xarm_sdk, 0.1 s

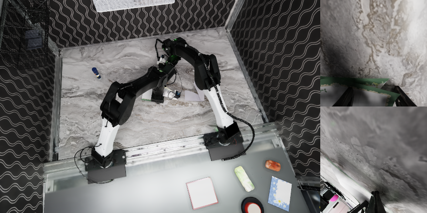R 408 -49 10, -29 50 -81, 3 -84 -54, 0. L 293 -15 9, 3 -1 -100, -94 33 -3, 60. Camera -111 50 889, 37 -7 -93, -18 -98 0
right.set_servo_cartesian([408.5, -49.5, 9.9, -146.7, 13.0, 10.7])
right.set_gripper_position(0)
left.set_servo_cartesian([292.9, -15.0, 9.1, -178.1, 0.0, -109.3])
left.set_gripper_position(551)

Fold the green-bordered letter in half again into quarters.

right.set_servo_cartesian([405.6, -50.3, -3.0, -147.8, 13.9, 10.8])
left.set_servo_cartesian([308.6, -17.1, 21.3, -175.6, 0.4, -109.8])
